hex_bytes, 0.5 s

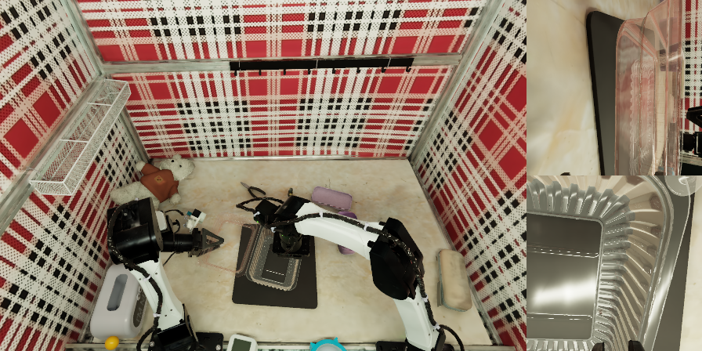R 68 809 389, 11 99 7, 98 -10 -15, 15. L -176 850 452, 91 39 17, 41 -91 -11, 47. Camera 899, -2 75 66, 100 3 0

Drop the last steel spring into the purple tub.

7817A98997F17F5834D678008008008008008007E3
